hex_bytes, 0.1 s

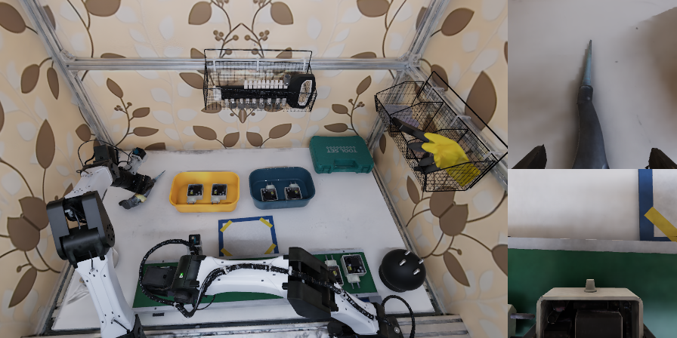R -148 786 269, -7 89 46, 100 4 8, 59. L -402 788 611, 22 82 53, 93 0 -38, 75. Camera 867, 1 76 65, 100 -2 0

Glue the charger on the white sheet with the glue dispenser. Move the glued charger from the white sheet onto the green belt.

800800800800800800CEE8047FF7FD7F8801803358
